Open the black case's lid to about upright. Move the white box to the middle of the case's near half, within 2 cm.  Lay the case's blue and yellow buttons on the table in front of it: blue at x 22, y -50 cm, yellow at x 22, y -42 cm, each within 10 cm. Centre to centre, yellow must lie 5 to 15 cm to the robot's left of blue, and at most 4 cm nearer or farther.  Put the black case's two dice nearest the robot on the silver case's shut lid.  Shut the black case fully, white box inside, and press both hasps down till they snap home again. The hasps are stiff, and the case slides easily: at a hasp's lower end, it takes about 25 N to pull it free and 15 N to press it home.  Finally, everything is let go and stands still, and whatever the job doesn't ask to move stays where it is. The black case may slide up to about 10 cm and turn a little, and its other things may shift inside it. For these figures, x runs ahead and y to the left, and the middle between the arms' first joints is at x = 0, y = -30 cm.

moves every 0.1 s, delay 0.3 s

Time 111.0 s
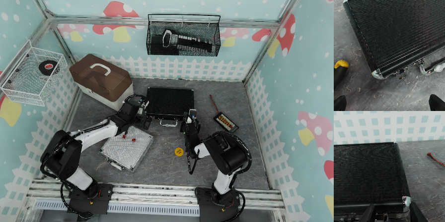C558 R541722377508532594600501491040 L477715378531577555586502449097

R500510471493497499500 L493538495490504504500
R500494465492496500500 L496531497494503501500
R500491469493496501500 L498523499497502500500
R500487471491494501500 L497523500497501500500
R502497470486492498500 L496521500
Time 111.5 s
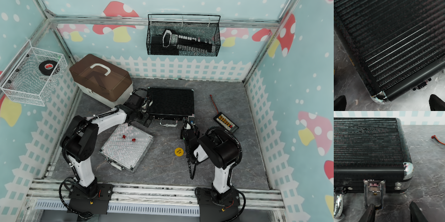C558 R541729371505537593600498495040 L476728382526587542583502444097

R504502465482490496500 L495521500497501500500
R503508472484492496500 L495519498497501500500
R504516473483493495500 L495516498497501500500
R504521474483494494500 L495513498497501500500
R504514476485494495500 L495513498497501500500
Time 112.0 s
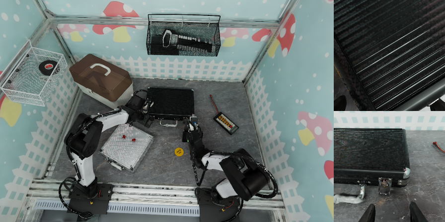C558 R539716363495539592600502504040 L477732384526587542583502444097

R503507479488495496500 L494512498497500500500
R503507482490496497500 L495511499497500500500
R502507487491497497500 L495510499497500500500
R502504489493497498500 L495510500497500500500
R501501490493497498500 L495509501497500500500
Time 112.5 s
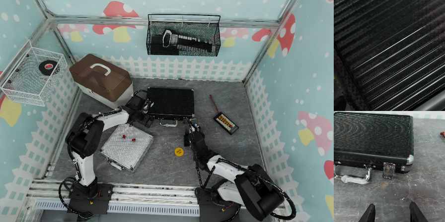C558 R539718356489551585599500512040 L477733384527587542582502443097

R501497490494497499500 L495508503
R501496492495498499500 L495508503
R502499494496499499500 L495507502
R502502495496500499500 L495507502
R502502496497500499500 L495507502
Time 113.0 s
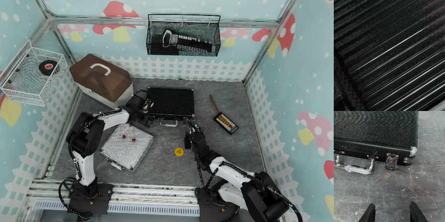C558 R539717353486556582599500517040 L477734385527587541582501443097

R501501497 L495507502
R501499498 L495507502
L496507501
L496506500
L496504500
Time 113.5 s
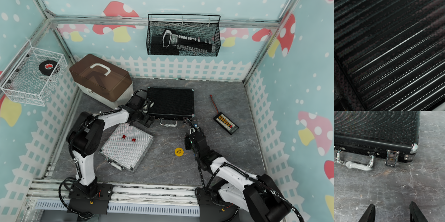C558 R539718352486558580598499517040 L477735385528587540582500442097

L497502500
hold
hold
hold
hold
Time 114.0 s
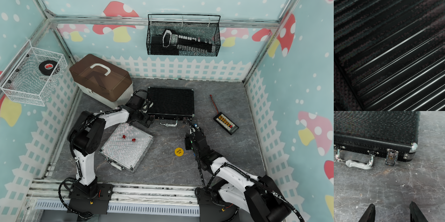C558 R539718351486559580598499517040 L476737385527588539582500443097

L504498499
L508498498
L510498498
L511498498500501500500
L514498499
L516498499
L518498499
L517498499
L514498499
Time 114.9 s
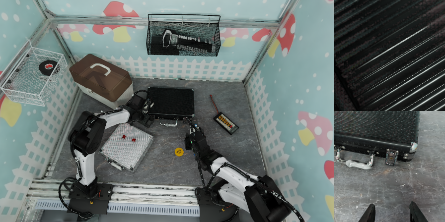C558 R539718351486559580599499517040 L476736385525588539582502443097

L511498499
L510498499
L510498499
L509498499
L506499499
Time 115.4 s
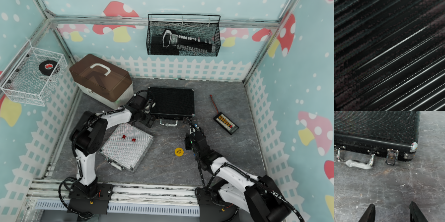C558 R539718351486559580599499517040 L478736385525588539582502443097

L503501498
L501502497
L500502498
L500502498
L500502498
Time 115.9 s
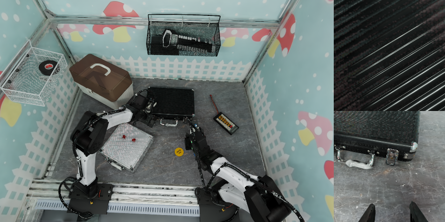C558 R539718351486559580599499517040 L480735386527588540582501443097

L499502499
L499501499
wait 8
L499500499500500500460
L499500499500500500460
L499500500500499501478
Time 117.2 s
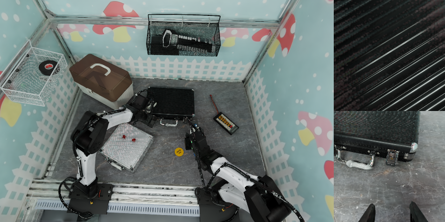C558 R539717351486558580599500517040 L481736385527588539582500443097

L501500499500501500481
L502500498500501500482
L505500496499503499484
L505500496499502498484
L505499497499502498484
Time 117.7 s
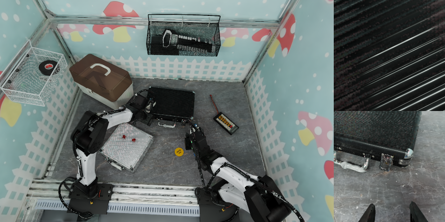C558 R539717351486558580599500517040 L479736386525588540583502445073

L504507496501502500490
L504512496502502502490
L503516496502502503490
L502517495502502504490
L501517495501501504490
L499517494500501505490
L497517494499501505490
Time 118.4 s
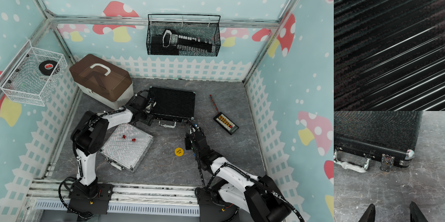C558 R539717351486558580599500517040 L480736386526587542583502444073

L496517494499501505490
L496517494499501505490
L496517494499501505490
L495516493498500505490
L495516493498500506490
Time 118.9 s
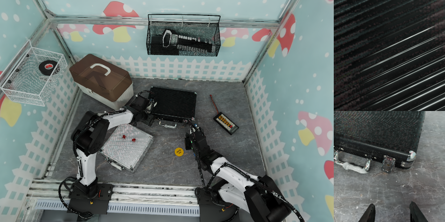C558 R539717351486558580599500517040 L481736387527586543583502444072

L494516493498500506490
L494516493498500506490
L494516493497500505490
L495507495495500503490
L496499497493500501490
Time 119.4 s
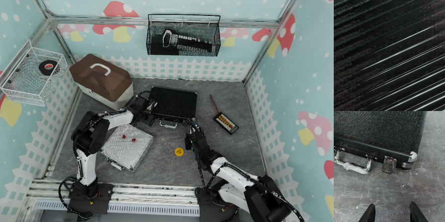C558 R539717351486558580599500517040 L482736387528585544582503443072

L496499497494500500490
L496499498495500500490
L496499497495500500490
L496499497495500500490
L496499497495500500490
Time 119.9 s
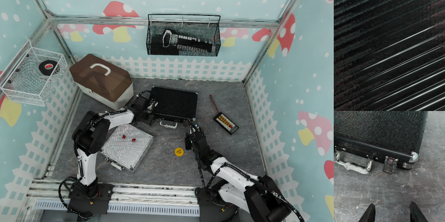C558 R539717351486558580599500517040 L482736387527586543582503443072

L496499497496500500490
L496500497496500499490
L496499497497499499490
L497499497497499499490
L499500496497499499490
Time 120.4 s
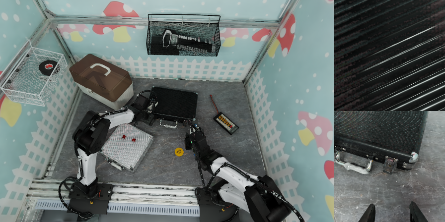C558 R539717351486558580599500517040 L482736387527587542582503443072

L499500497498499498490
L500500497
L500500498
L500500498
L500500497
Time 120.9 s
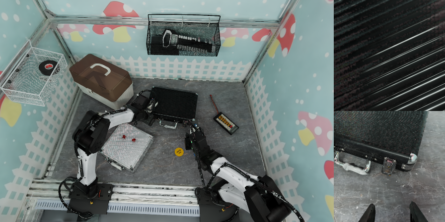C558 R539717351486558580599500517040 L482736387527587541581503442072

L500500498
L500500498
L500500498
L500500498
L500500498
L500500498
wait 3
R500500500500500500540 L501499499498499499527
R500500500500500500540 L501499499498499499527
R500500500500500500538 L500496504501500501519
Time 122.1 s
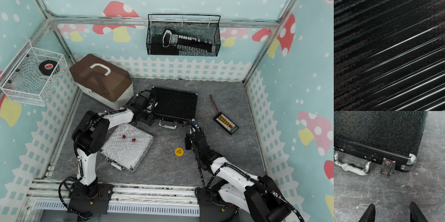C558 R539717351486558580599500517040 L481736386527587541581503441072

R500500500500500500518 L493498510505499506500
R500500500500500500509 L493483510508499505500
L494468511511499504500
L494464511512499504500
L495451517517499502500
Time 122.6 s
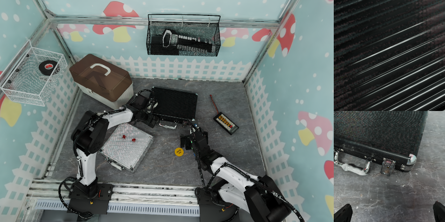C558 R539717351486558580599500517097 L483736384533588535581493442097

L499437525522500500500
L501426530526500499500
L502435532525500500500
L501435531526499499500
L501433531527499499500
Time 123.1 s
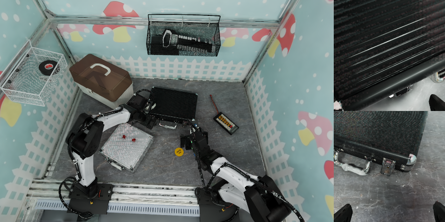C558 R539717351486558580599500517097 L481728378534588533582490443097

L501424530529499498500
L501433530527499499500
L499434522529498498500
L497435514530497496500
L496435511530496496500
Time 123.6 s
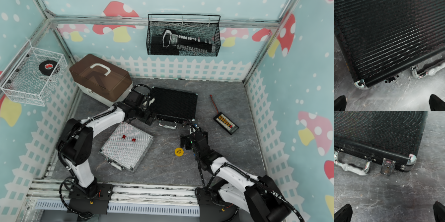C558 R539717351486558580599500517097 L482716379538583540581491442097

L496437506532495495500
L497445500533494494500
L497455503529494496500
R502501503498498499500 L496464505527493498500
R503502506496496499500 L497467511526493498500
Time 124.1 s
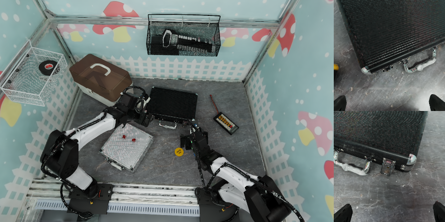C558 R539717351486558580599500517097 L478707370543576549581490443097

R503503507495495498500 L496474507524493499500
R500505505495494497500 L497470512523493499500
R499509501494493497500 L499464517525493499500
R500510500493493497500 L499460519526493498500
R500509500494494497500 L499459518526494498500
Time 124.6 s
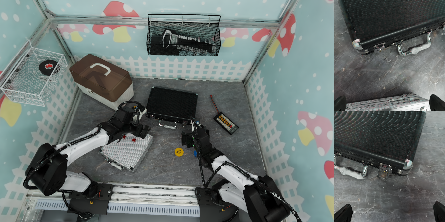C558 R541716354485559580598501518097 L475712360544574551582490444097

R499508500494494497500 L500458520525494499500
R499508499495495497500 L501458522525494499500
R500507499495495497500 L501459522524494499500
R500507499495496498500 L500460521523494499500
R501507499495496498500 L499460521523494499500
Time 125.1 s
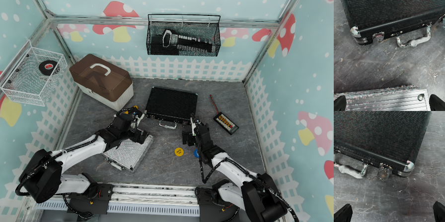C558 R541717356483562577598500522097 L474714355543573554583490446097

R501508499495496498500 L500459523523494498500
R500508498496497498500 L501459525523495499500
R499507497496497498500 L502459527523495499500
R499506497497498498500 L503458528523495499500
R499506497497498498500 L503458528523495499500
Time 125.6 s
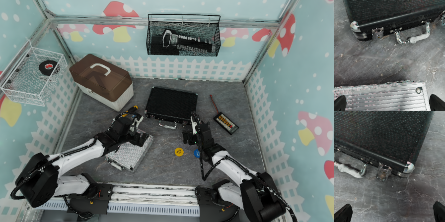C558 R542717356481564575597500525097 L473715352543572555584491446097

R499506497497498498500 L503458528522495499500
R500505498497499499500 L503458528522495499500
R500503498 L502460527521495499500
L501465525518496499500
L500472521514496499500
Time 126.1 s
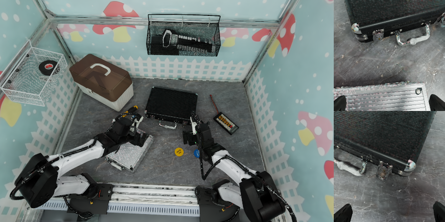C558 R542719356481566573597499526097 L473713353543569558584493447097

L500478517510496499500
L499486511507497499500
L499493506503498499500
L499499502
hold
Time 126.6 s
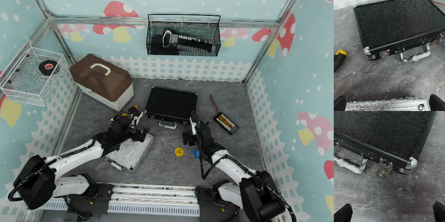C558 R542719356481567572596499526097 L474705358542560568586499448097

L500502499
L501502499
L501502499
L500502499
L500502499
L501502499
L501502498
L500502499
L500501499
R502503511494498497500
R505507521487495494500
R507511528481493492500
R506516524478491491500
R504528512478490492500
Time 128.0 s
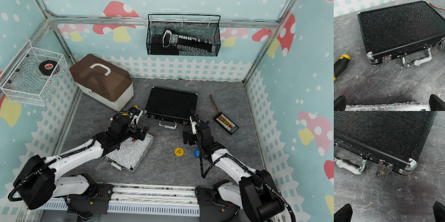C558 R542719358481569570596499526097 L474704359541558570586500449097

R503537504480491493500
R503543495485493495500
R502540493490495497500
R500527494495496499500
R500522498498497499500
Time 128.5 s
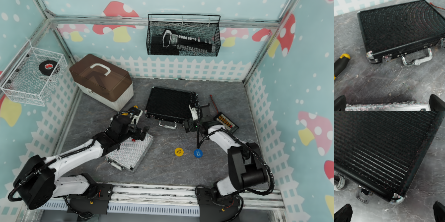C558 R545726371484584552595498533097 L474704359541559570586500449097

R501521499
R501523498
R502520496497498500500
R502517496497499500500
R501515497497499500500
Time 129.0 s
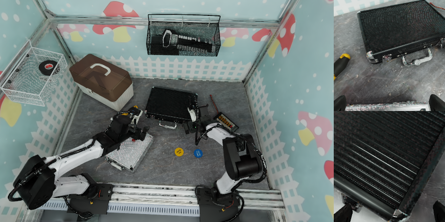C558 R545731372483585550594498535097 L474704359541559570586500449097

R501515498497499499500
R501514499497499499500
R500511502
R500507505
R499504504
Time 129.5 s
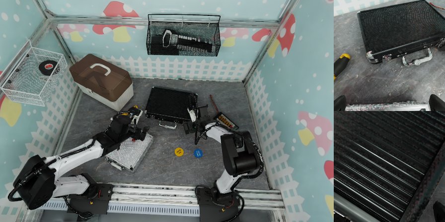C558 R545734373483586549594499535097 L474704359541559570586500449097

R500503503
R501503502
R501503502
R501503502
R501503502
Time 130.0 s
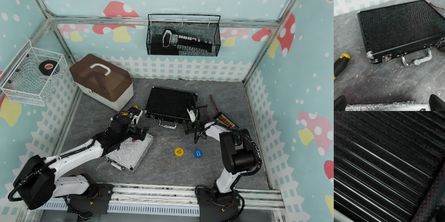C558 R545736373483587547593499536097 L474704359541559570586500449097

R501503502
R500502502
hold
hold
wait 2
R495499501
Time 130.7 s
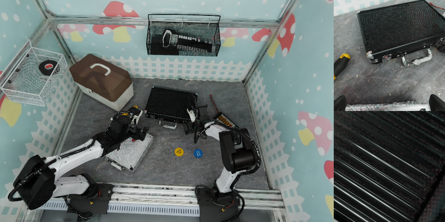C558 R545737374483587547593499536097 L474704359541559570586500449097

R490499501
R488499501501499500500
R488498502
R487498501
R487498501
R486498502
R486498501
R489498500
R494500497
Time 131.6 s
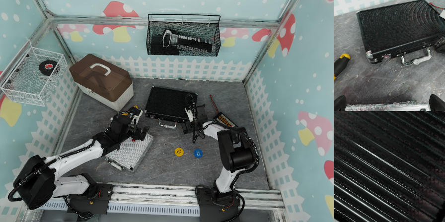C558 R543737375483586547593498537097 L474704359541559570586500449097

R497503494
R497504493497501500500
R497504493497500500500
R497504493
R498504494
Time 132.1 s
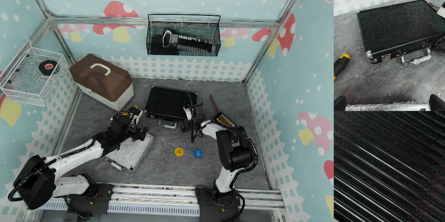C558 R540735377482585549593498537097 L474704359541559570586500449097

R499504494
R500503494
R500503495
R500502497
R501501498
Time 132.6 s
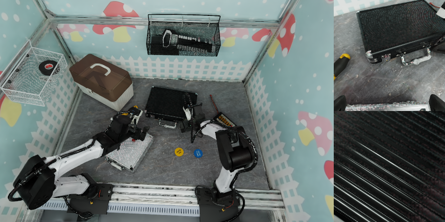C558 R539736376482585549593499537097 L474704359541559570586500449097

hold
hold
hold
hold
R501500500500500500460
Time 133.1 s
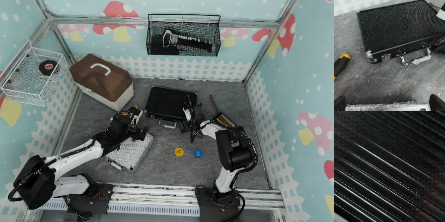C558 R539736375482586547593499537097 L474704359541559570586500449097

R501500500500500500460
R500500500500500500476
R500500500500500500476
R500500500500500500476
R500506499501500498490
R500511499502500497490
